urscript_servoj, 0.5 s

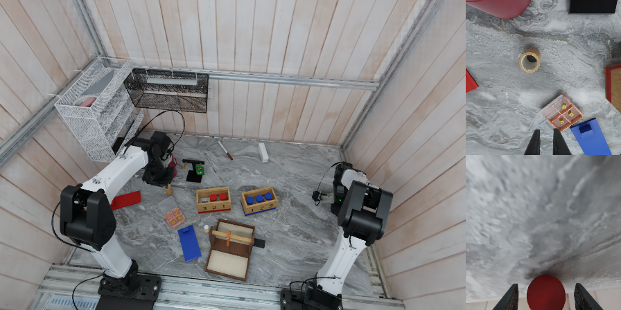R joints -18 121 84 -54 23 -83, 340 -479 22, -15 -35 -93, 91 -41 1, 48. L joints -9 99 85 -71 0 -9, 330 253 146, 9 0 -100, 0 -100 0, 13. Camera -106 -41 880, 64 4 -77, 9 -100 2
servoj([-0.3083, 2.1180, 1.4637, -0.9429, 0.3931, -1.4524]) # right
rq_move(122) # right
servoj([-0.1513, 1.7207, 1.4753, -1.2314, -0.0033, -0.1499]) # left
rq_move(220) # left

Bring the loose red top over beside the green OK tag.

rq_move(121) # right
servoj([-0.2400, 1.5929, 1.3384, -1.1841, -0.0039, 0.6844]) # left
rq_move(222) # left
